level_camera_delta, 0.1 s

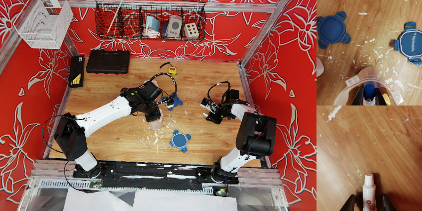R 301 891 418, -35 91 24, 58 0 81, 39. L 3 772 371, 41 90 16, 29 3 -96, 15. Camera 908, 1 88 48, 100 -1 0

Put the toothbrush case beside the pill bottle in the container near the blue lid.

R500500500500500500499 L500500500500500500485
